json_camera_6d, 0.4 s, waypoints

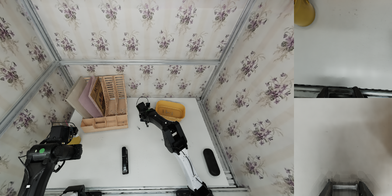R 7 165 1032, 7 22 97, 100 5 -9, 31. L -357 279 650, -5 40 92, 100 -5 8, 28. Camera 883, 2 -68 -73
{"right": {"position": [0.007, 0.165, 1.032], "rotation": [0.066, -0.975, 0.214, 0.995, 0.049, -0.087], "gripper": 0.031}, "left": {"position": [-0.357, 0.279, 0.650], "rotation": [-0.078, -0.916, 0.393, 0.995, -0.050, 0.081], "gripper": 0.028}}

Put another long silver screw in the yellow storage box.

{"right": {"position": [0.002, 0.142, 1.011], "rotation": [0.084, -0.982, 0.171, 0.995, 0.074, -0.062], "gripper": 0.027}, "left": {"position": [-0.357, 0.279, 0.650], "rotation": [-0.078, -0.916, 0.394, 0.995, -0.050, 0.081], "gripper": 0.028}}
